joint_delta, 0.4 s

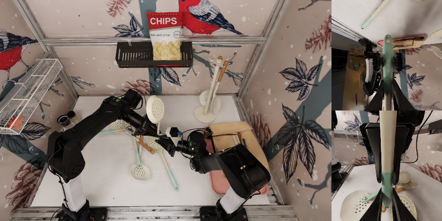R joints 29 94 26 67 -43 -1, 285 -22 181, 32 95 -1, 95 -32 0, 19. L joints -29 110 99 -63 58 -110, 287 -18 227, -28 -81 -52, 95 -32 -1, 15. Camera -113 -56 874, 64 0 -77, -1 -100 0

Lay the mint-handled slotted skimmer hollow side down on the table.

R502497500497502500481 L500500500500500500531
